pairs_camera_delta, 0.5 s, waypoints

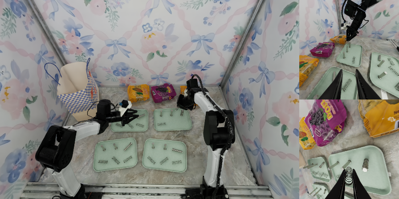R 192 41 978, -29 29 91, 89 44 14, 16. L -79 84 874, 93 -9 37, 32 71 -63, 30. Camera 878, -3 -64 -76

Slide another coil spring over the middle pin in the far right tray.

R: position x=-12 y=+0 z=+0 rotation rx=+0.0 ry=-0.1 rz=-0.1 grip=-16 | L: position x=+0 y=+0 z=+0 rotation rx=+0.1 ry=+0.0 rz=+0.0 grip=+1
